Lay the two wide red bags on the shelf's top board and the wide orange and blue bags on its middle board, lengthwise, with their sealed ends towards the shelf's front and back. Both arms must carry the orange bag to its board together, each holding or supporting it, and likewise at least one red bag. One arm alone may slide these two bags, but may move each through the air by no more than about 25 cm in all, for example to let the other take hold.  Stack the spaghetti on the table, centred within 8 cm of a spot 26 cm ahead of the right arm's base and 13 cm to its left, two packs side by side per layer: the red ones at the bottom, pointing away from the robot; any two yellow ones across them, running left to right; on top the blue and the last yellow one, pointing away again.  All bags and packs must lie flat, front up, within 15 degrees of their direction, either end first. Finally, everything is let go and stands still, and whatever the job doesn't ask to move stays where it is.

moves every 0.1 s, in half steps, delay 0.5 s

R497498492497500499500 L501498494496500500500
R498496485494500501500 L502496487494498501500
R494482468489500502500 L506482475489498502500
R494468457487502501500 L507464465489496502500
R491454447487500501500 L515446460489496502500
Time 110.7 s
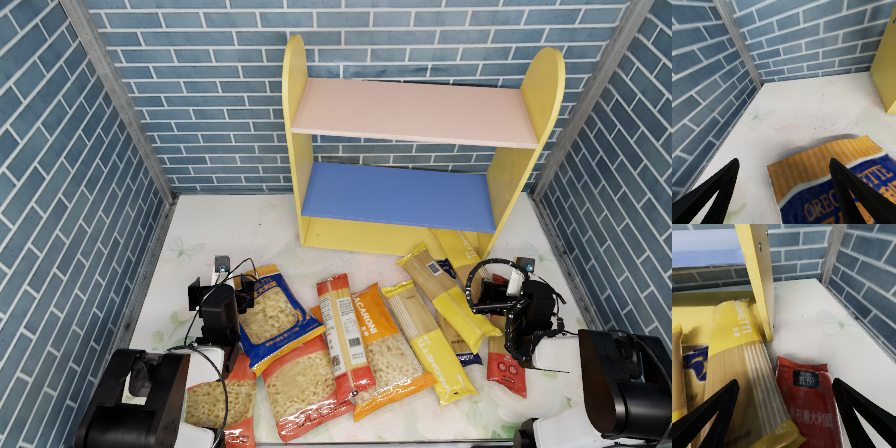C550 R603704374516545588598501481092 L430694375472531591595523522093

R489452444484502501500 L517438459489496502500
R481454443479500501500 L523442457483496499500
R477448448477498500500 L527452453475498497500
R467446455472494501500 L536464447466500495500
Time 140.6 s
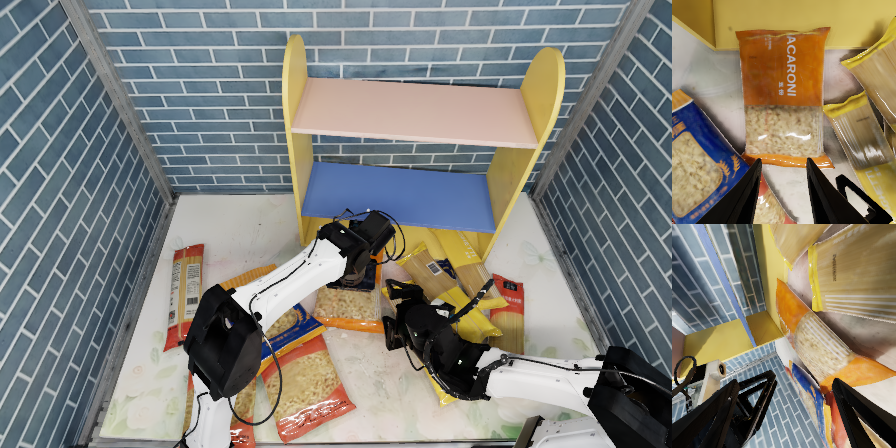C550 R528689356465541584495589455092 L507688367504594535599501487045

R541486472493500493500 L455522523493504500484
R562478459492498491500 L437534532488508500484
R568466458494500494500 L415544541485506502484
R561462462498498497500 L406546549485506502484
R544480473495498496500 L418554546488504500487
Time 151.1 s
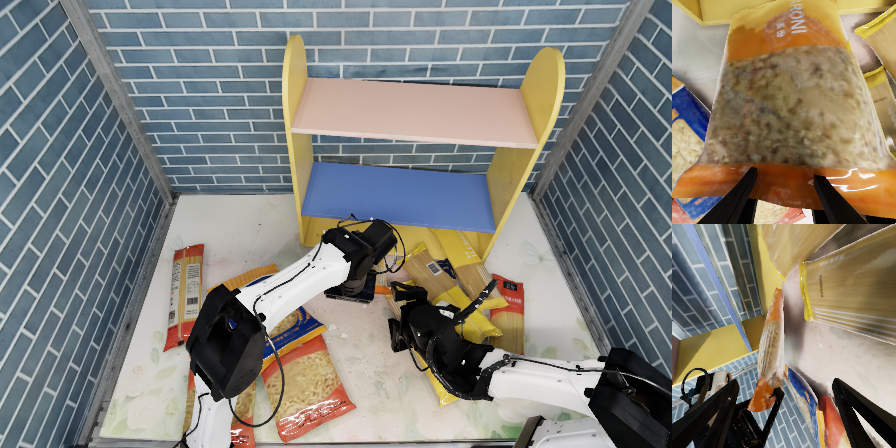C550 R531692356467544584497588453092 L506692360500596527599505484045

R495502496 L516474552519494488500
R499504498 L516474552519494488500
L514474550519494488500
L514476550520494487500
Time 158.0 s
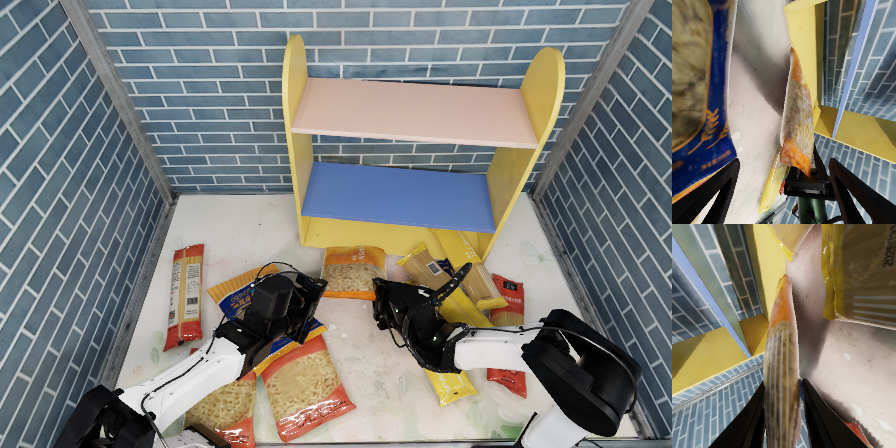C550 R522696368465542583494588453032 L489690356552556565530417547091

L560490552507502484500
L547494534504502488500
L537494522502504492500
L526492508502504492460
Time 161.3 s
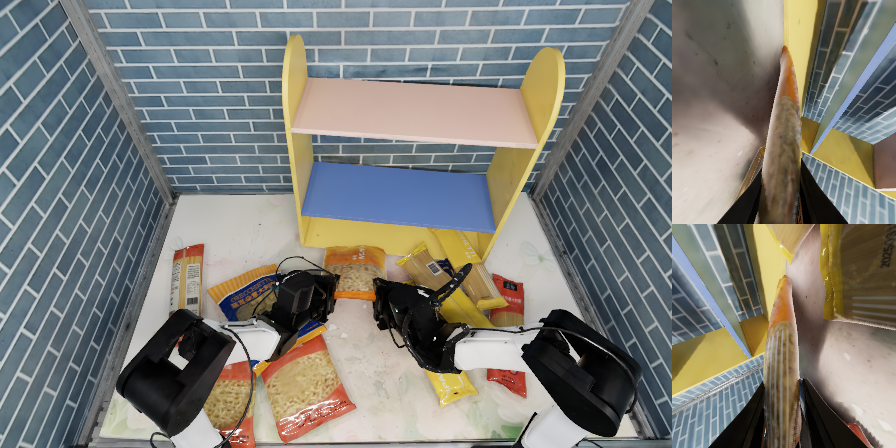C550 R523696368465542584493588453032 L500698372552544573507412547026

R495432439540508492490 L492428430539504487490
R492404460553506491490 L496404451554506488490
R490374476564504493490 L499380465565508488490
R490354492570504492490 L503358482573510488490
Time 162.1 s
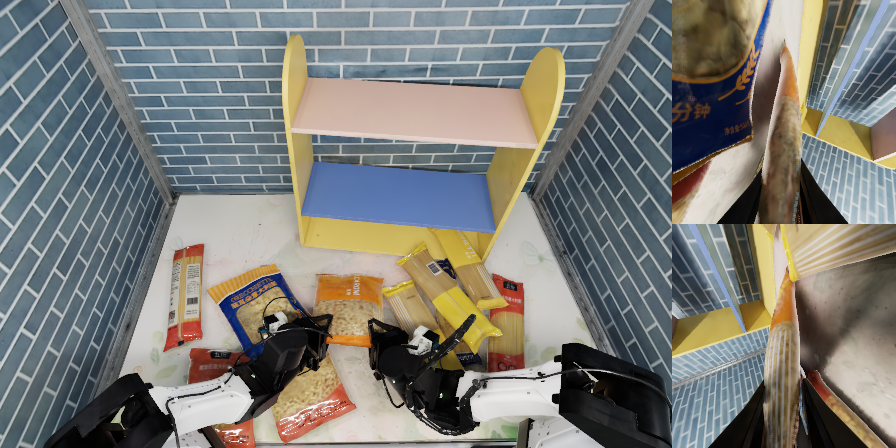C550 R518694342464536586497592460032 L495696346551540576508410543027

R495356534544498499490 L529348520556516484490
R493370561538494500490 L535354549552518484490
R488378583535490499490 L542360571549520484490
R492394609530490503490 L544380597543520485490
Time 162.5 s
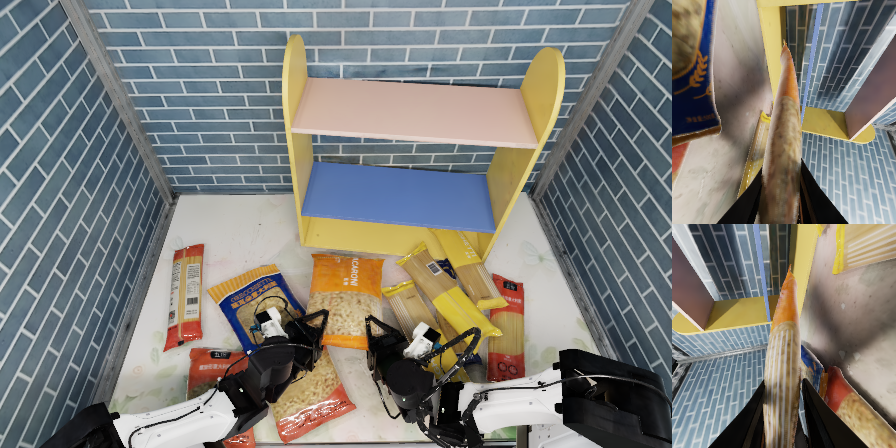C550 R516683340464517592501598482032 L493684344552523582507403523027

R490404621528488504490 L541394611538518486490
R491414630525488503490 L540408621537516487490
R493416636525490503490 L539412627537516487490
R495416637528492504490 L538412629539514487490
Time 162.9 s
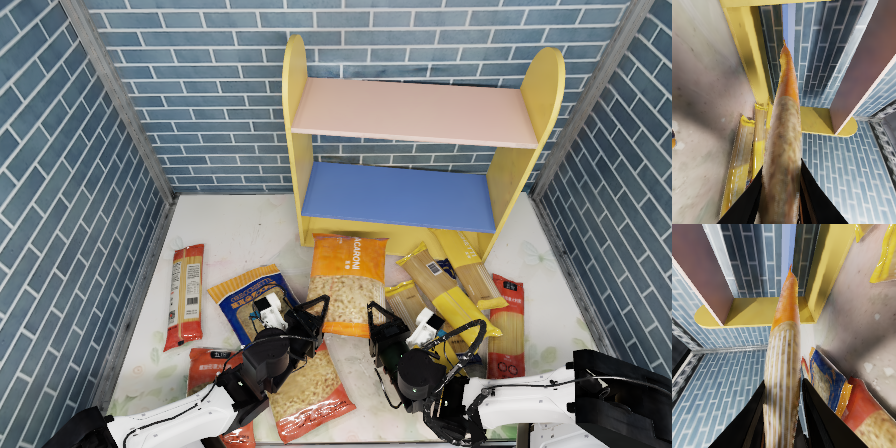C550 R517674345465509593503600492032 L494675349553514584505401514027

R500418644529492505490 L538414634539512487490
R502428640529494505490 L538422629538512488490
R500500500500500500490 L500500500500500500490
R500500500500500500490 L500500500500500500490
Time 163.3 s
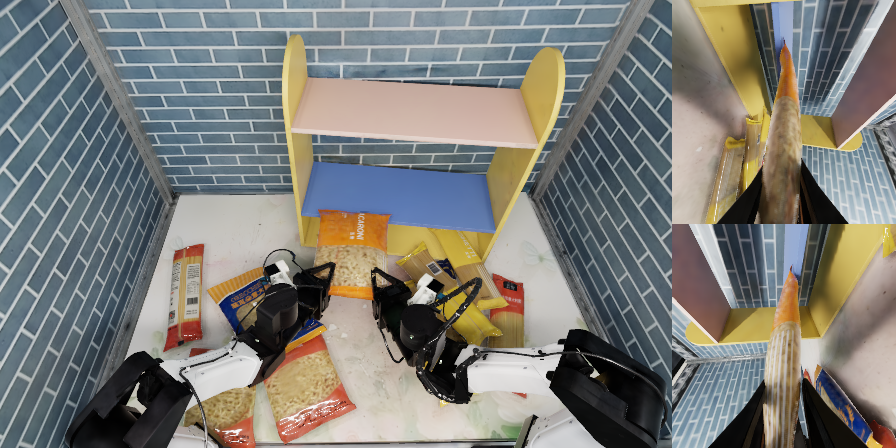C550 R520673364466511593504599490032 L497675369553516583505401516027

R493484507507498496490 L492478503509496499490
R495452515520498497490 L496446512522498498490
R499434517527500498490 L498430515530498495490
R499428517530500495490 L499422517534498493490
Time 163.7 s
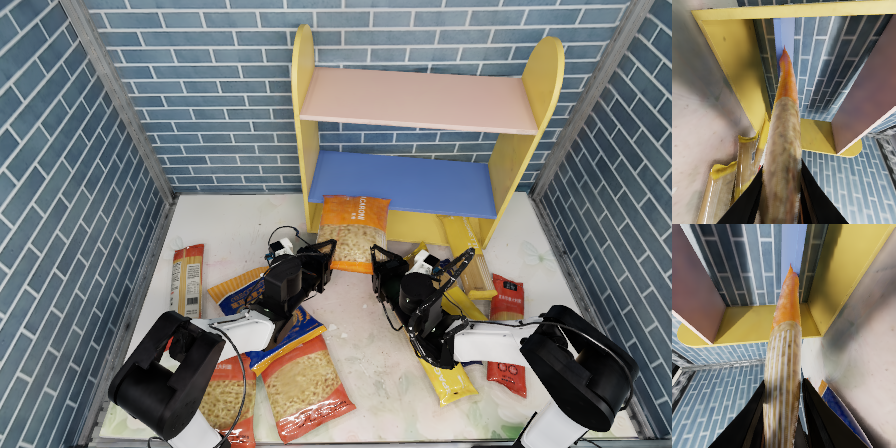C550 R521675377464513593503599487032 L498677382553517583505402517027

R500426519531500497490 L499420517535500495490
R500424519531500497490 L499420517535500495490
R497426518531500497490 L499420517535500495490
R495426515530500495490 L499420517534500493490
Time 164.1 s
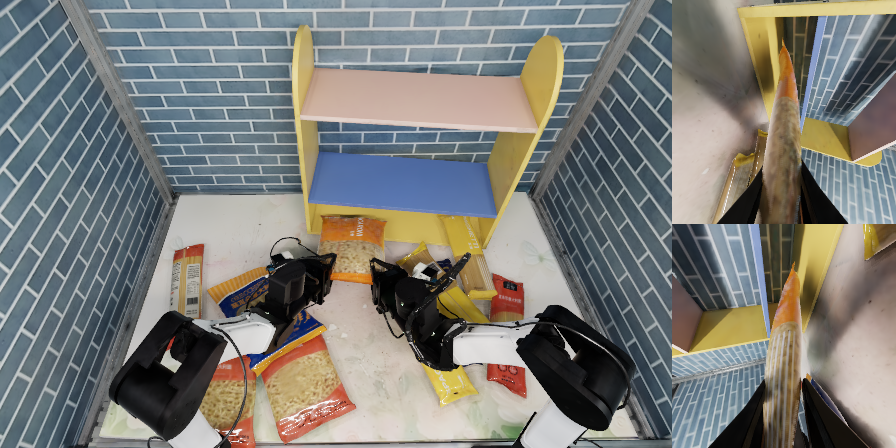C550 R521684375463524590502597475032 L498685379552529580507405530026

R495430515528500496490 L501424516534500493490
R496436512527500498490 L501430513529500494490
R498448508522500498490 L502442511525500494490
R498462504516500499490 L504458507517500494490
R499468503513500502490 L503460505516500495490
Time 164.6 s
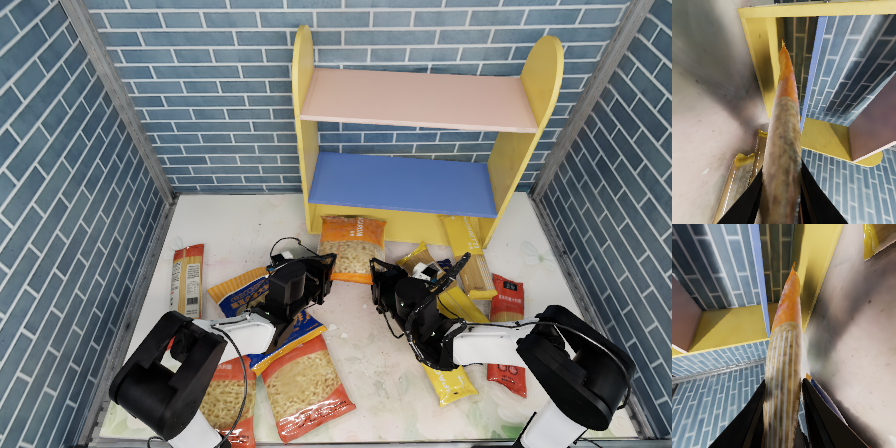C550 R521683375463523590502597476032 L498685379552528580507405529026

R499470503511500503490 L503464505514500496490
R499472503510500501490 L505466504513500494490
R498476501508500502490 L505470504511502495490
R498478501508500502490 L504472502510502496490
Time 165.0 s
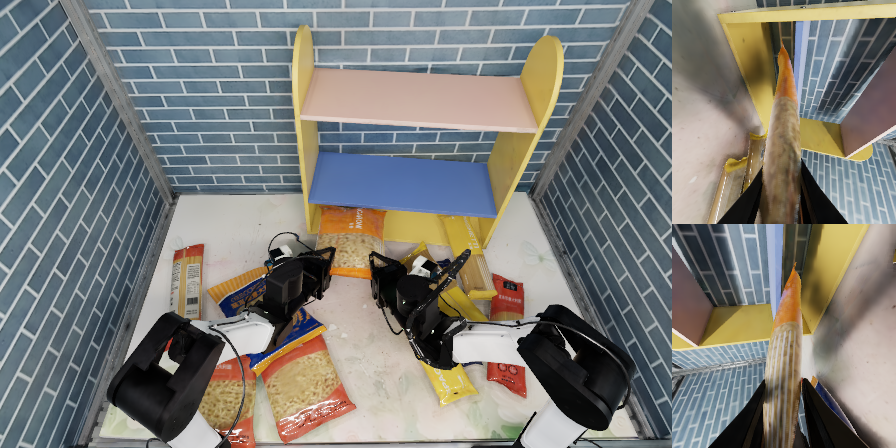C550 R520679376463518591504598483032 L497680381552523582507403523026

R498480501507500503490 L504474502508500495490
R498482501 L504478502507500496490
R500490500 L504488502
L504496502
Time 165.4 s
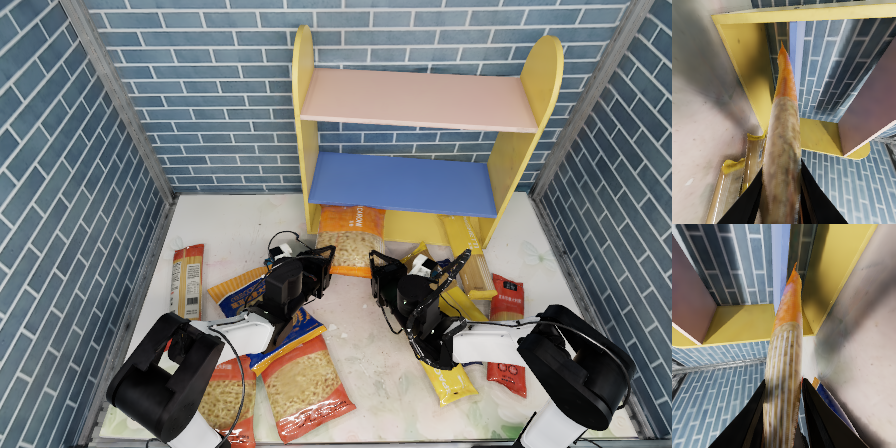C550 R520678376464516592505599485032 L497679381552521583506402521026

hold
R497504499495498503490 L503502498
R497508499493498504490 L502506499495502496490
R496510498492498503490 L502508499495502496490
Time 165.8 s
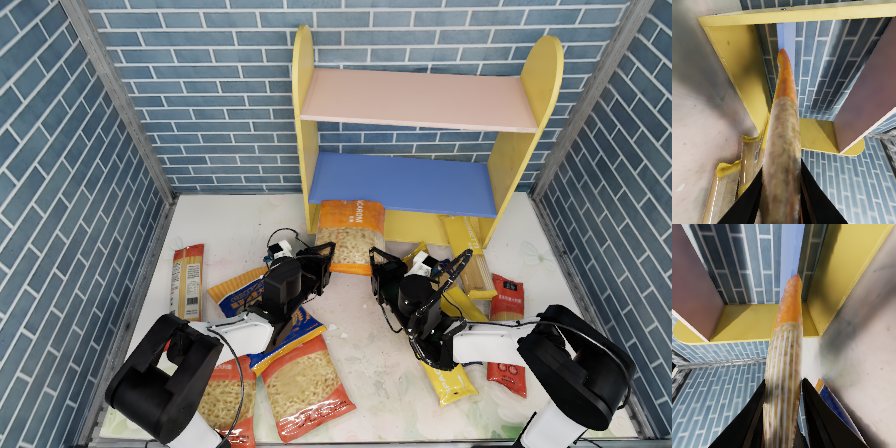C550 R520675377464511592505599490032 L497676381552517584506401516026

R496510498492498503490 L503508498495502496490
R498512497490498504490 L503510498493502497490
R498512497490498504490 L503510498493502497490
R498514497490498504490 L503510498493502497490
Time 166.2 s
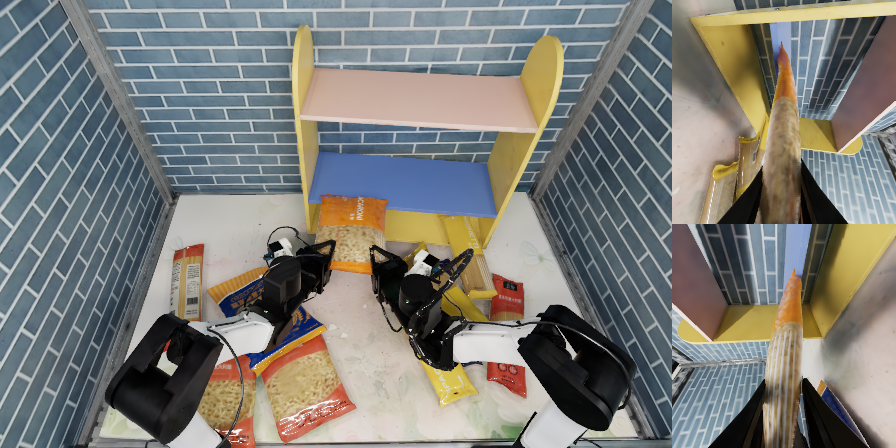C550 R520674377464510593505599492032 L498675382552515584506401514026

R497514495490498504490 L503510498493502497490
R497514495490498504490 L502512496493502497490
R498514497492498505490 L503510498493502497490
R501514497493500504490 L503510498
R501514497493500504490 L503510498
R499512498494500506490 L503508498
